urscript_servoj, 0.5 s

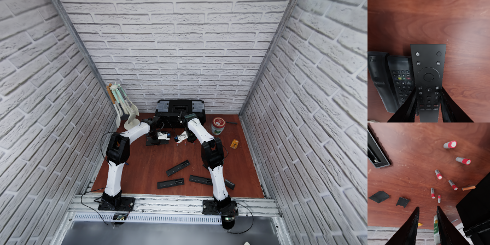R joints 27 126 116 -78 8 -84, 403 -138 109, 8 -12 -99, 95 32 3, 34. L joints -22 128 103 -58 4 60, 418 119 40, 7 -10 -99, -99 -11 -6, 40. Camera -112 -102 932, 63 2 -77, 3 -100 -1
servoj([0.4657, 2.1974, 2.0187, -1.3651, 0.1441, -1.4584]) # right
rq_move(163) # right
servoj([-0.3755, 2.2377, 1.7898, -1.0156, 0.0615, 1.0552]) # left
rq_move(146) # left

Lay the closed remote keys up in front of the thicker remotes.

servoj([0.5019, 2.3166, 2.0492, -1.3292, 0.4217, -1.5173]) # right
rq_move(164) # right
servoj([-0.3791, 2.2561, 1.7663, -1.0405, 0.0616, 1.0512]) # left
rq_move(174) # left
